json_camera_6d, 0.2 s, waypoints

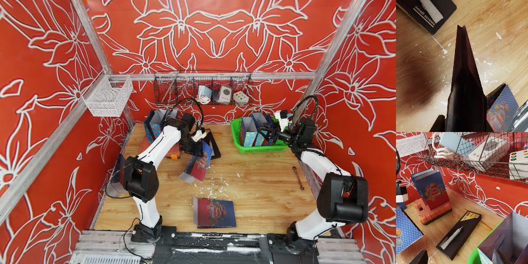R 317 -22 820, -79 -35 51, 62 -41 67, 63. L 5 115 837, 46 58 67, 76 13 -64, 30. Camera 881, -2 -67 -74
{"right": {"position": [0.317, -0.022, 0.820], "rotation": [0.027, -0.839, -0.544, 0.617, -0.414, 0.669], "gripper": 0.063}, "left": {"position": [0.005, 0.115, 0.837], "rotation": [0.458, -0.802, 0.383, 0.759, 0.129, -0.638], "gripper": 0.030}}

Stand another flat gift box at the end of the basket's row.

{"right": {"position": [0.266, -0.011, 0.810], "rotation": [0.033, -0.869, -0.493, 0.392, -0.443, 0.806], "gripper": 0.064}, "left": {"position": [0.017, 0.095, 0.819], "rotation": [0.462, -0.875, 0.143, 0.584, 0.179, -0.792], "gripper": 0.026}}
